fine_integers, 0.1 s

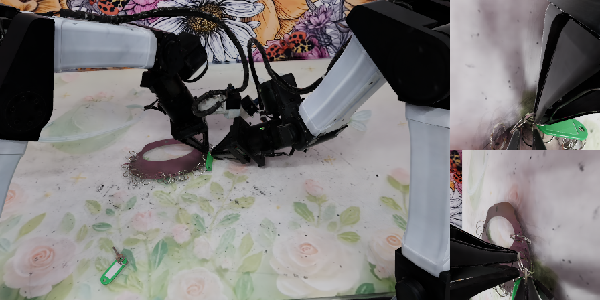R 351 -42 21, 27 80 -53, 10 -57 -81, 2. L 368 -11 27, -6 -34 -94, -99 -13 11, 11. Camera -137 -39 512, 71 -3 -71, -6 -100 -2
35149,-4203,2124,-21537,431,-3521,160,36755,-1096,2721,21441,-18487,2564,1138

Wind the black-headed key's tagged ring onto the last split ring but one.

34976,-4179,1947,-21526,438,-3449,0,37338,-1044,3488,21139,-18308,3202,1056
